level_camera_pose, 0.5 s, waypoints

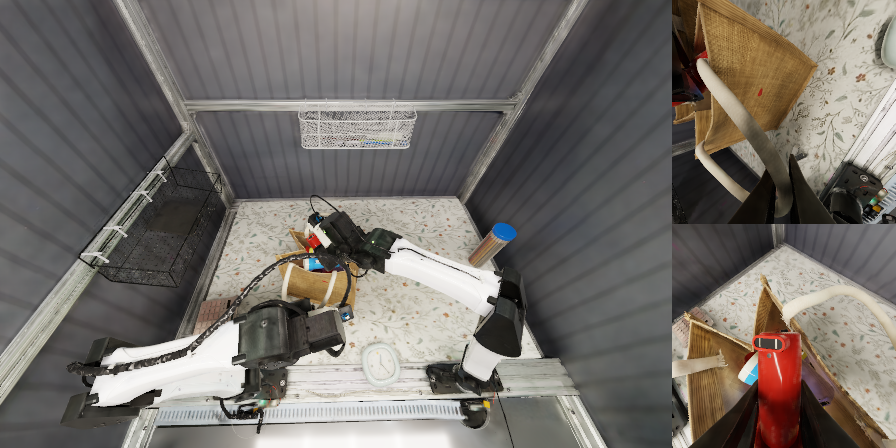R -45 571 361, -51 73 46, 71 5 71, 35. L -72 581 180, 8 82 56, 27 53 -81, 10. Camera 796, 0 78 63, 100 0 0
R489643340449573546571505571035 L482645295508582556527553419010

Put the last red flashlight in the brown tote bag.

R488641339448571547570504572000 L482645295509581557527554420000
